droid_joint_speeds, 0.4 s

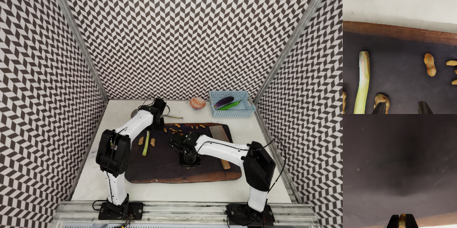R joints 55 110 83 -64 0 57, 199 -18 72, -3 -3 -100, -4 -100 3, 9. L joints -22 109 88 -52 -7 -31, 406 164 112, 31 1 -95, 16 -99 4, 33. Camera -101 74 865, 63 0 -77, 1 -100 1

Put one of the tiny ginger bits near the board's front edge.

[0.09, 0.04, -0.09, 0.13, -0.01, -0.02, 1.00, -0.03, 0.48, 0.71, -0.41, 0.05, -0.34, 0.66]
